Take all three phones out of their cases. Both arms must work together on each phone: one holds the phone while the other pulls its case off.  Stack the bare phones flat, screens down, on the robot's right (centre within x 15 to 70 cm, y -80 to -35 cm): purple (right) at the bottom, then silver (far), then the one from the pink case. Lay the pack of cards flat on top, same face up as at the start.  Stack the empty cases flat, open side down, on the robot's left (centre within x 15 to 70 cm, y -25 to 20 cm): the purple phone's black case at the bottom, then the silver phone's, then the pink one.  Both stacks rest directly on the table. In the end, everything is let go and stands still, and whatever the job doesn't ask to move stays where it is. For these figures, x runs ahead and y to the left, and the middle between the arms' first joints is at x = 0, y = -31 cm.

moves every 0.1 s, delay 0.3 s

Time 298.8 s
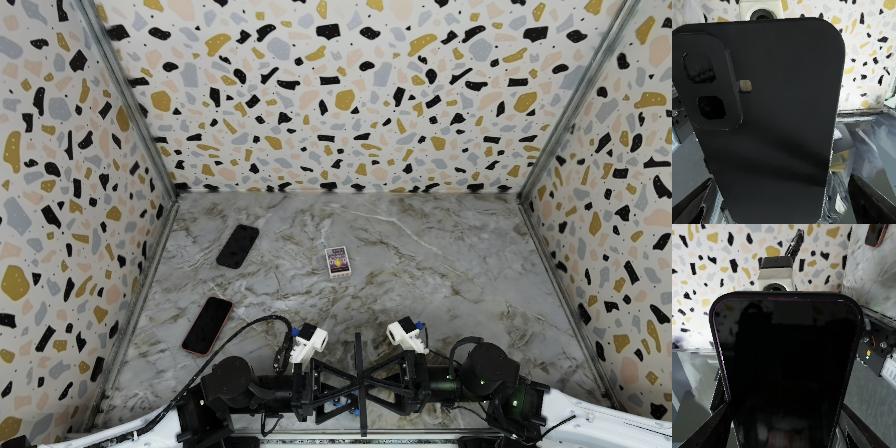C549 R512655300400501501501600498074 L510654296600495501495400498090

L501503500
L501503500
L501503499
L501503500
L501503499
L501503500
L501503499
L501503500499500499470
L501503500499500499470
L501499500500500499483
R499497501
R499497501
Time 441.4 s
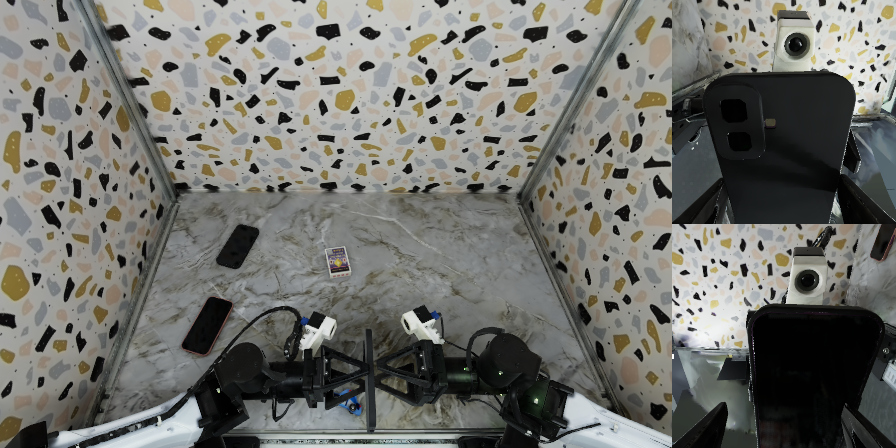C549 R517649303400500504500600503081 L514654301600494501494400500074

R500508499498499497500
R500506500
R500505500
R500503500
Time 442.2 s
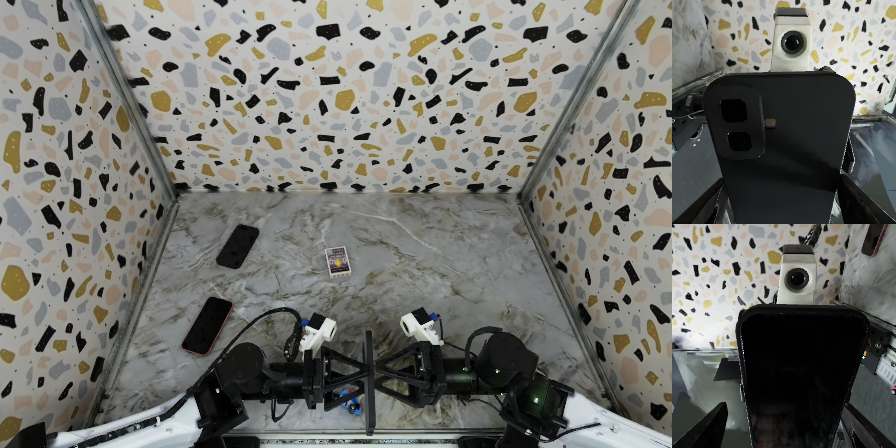C549 R517651302400503502503600500081 L514654301600495501495400502074

R499505501500503499475
R499506501500504498486
R499507501500505497500
R499507502500504497500
R500505503500504498500
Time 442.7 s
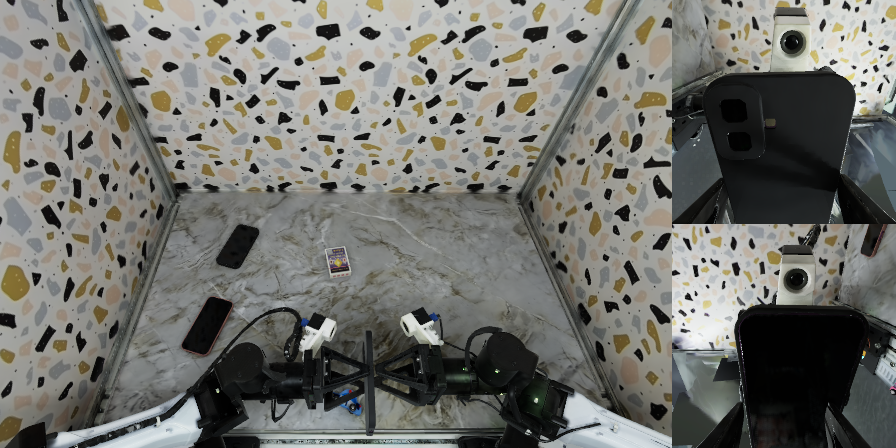C549 R517651302400503503503600501057 L514654301600495501495400502074

R500503503500503499500
R500502502
hold
hold
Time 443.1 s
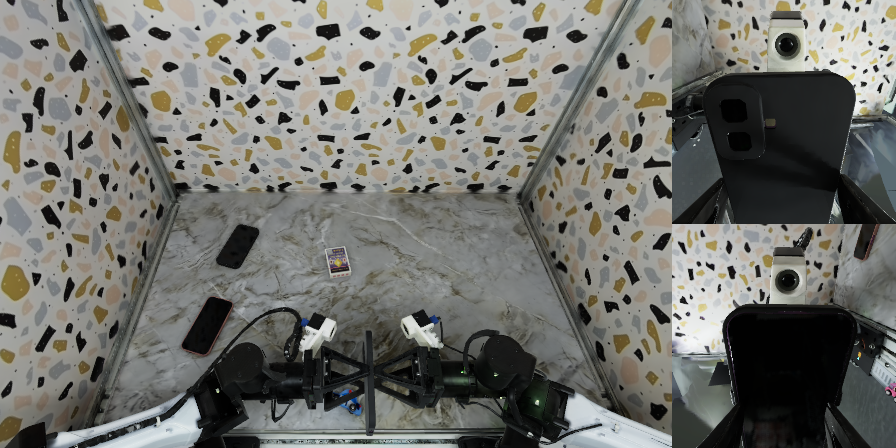C549 R517653302400506505506600500057 L514654301600495501495400502074

hold
hold
hold
hold
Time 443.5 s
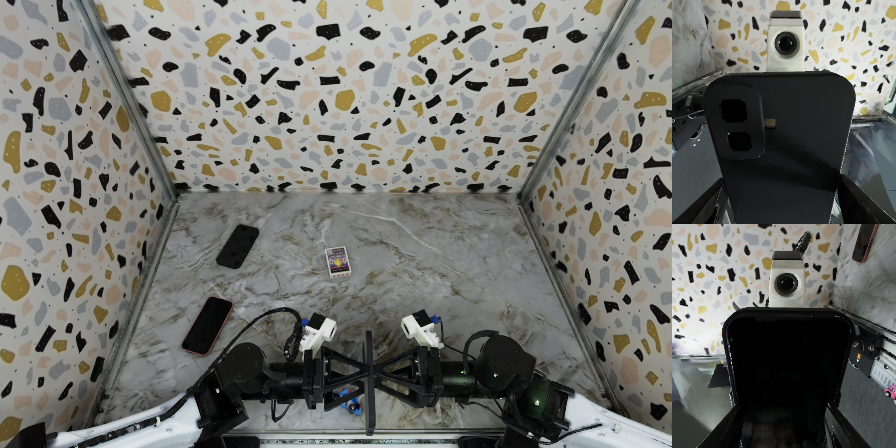C549 R517653303400506506506600500057 L514654301600495501495400502074

hold
hold
hold
hold
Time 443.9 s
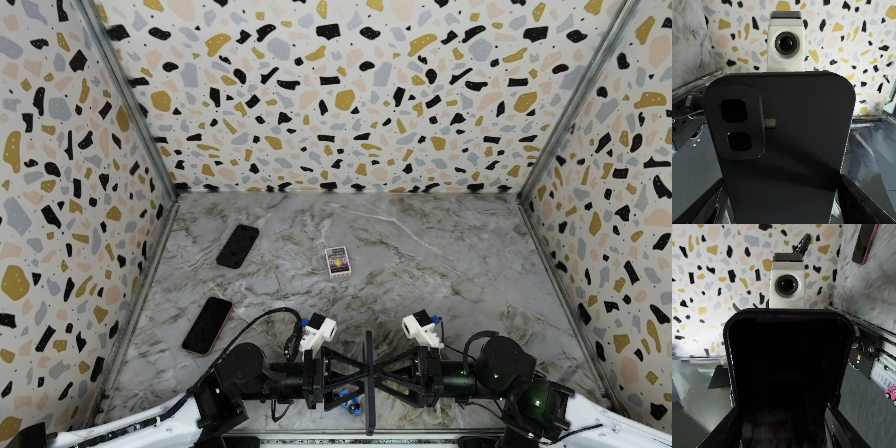C549 R517653303400506507506600500057 L514654301600495501495400502074

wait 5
R500499500
R500498500
hold
hold
R500498500
hold
hold
hold
hold
R500498500
R500498500
R500497500
R500497500
R500497500
R500497500
R499495500
R499494500
R499494500
R499495500
R499497499
R499497500
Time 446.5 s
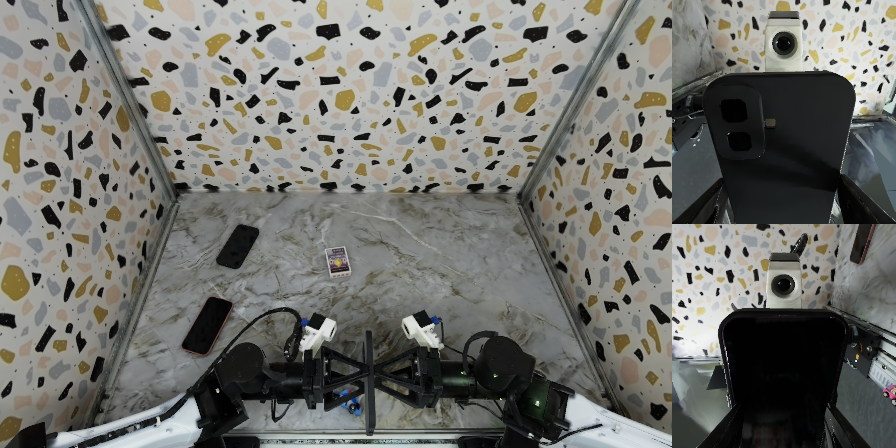C549 R517653303400507507507600500057 L514654301600495501495400502074

R500498500
R500498500
hold
hold
R500501500
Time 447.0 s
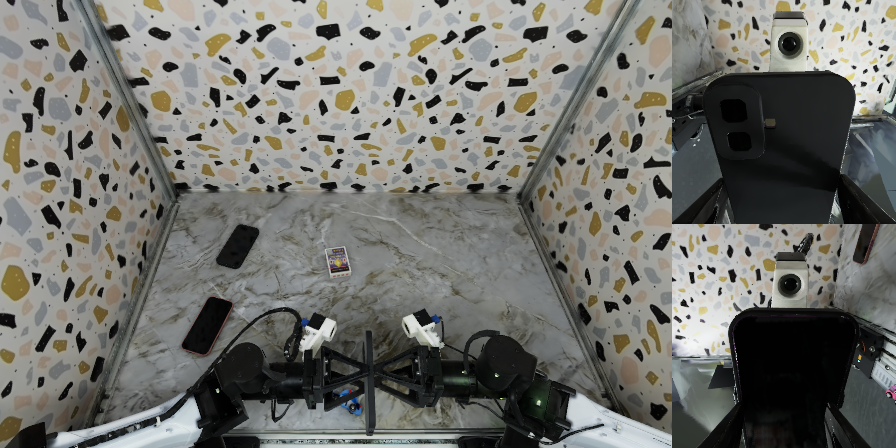C549 R517652303400506507506600500057 L514654301600495501495400502074

R500502500
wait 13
R500503500
R500504500
R500503500
hold
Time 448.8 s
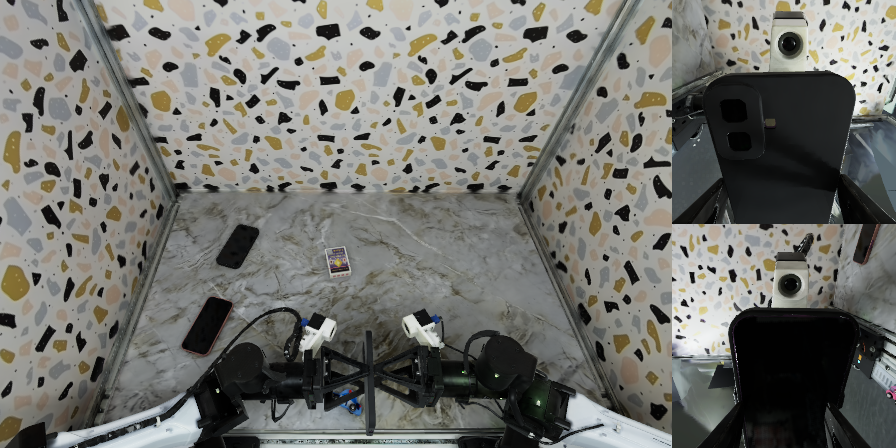C549 R517652303400506507506600500057 L514654301600495501495400502074

hold
hold
hold
hold
